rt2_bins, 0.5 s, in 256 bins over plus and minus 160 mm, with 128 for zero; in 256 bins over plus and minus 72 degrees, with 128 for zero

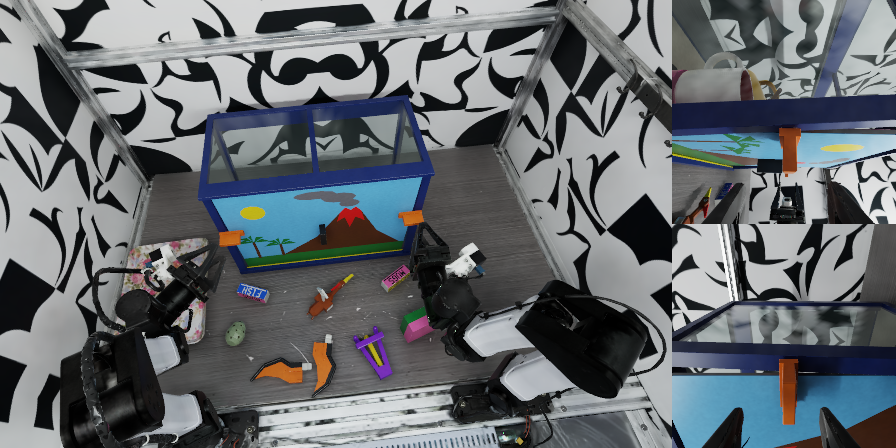R 319 -182 202, 100 0 8, 8 -1 -100, 51. L 322 266 195, 77 -64 3, -4 0 100, 51. Camera -93 30 889, 56 -4 -83, -10 -99 -3

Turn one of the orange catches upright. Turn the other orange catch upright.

0 150 130 127 126 129 129 121 143 114 131 129 126 128 122
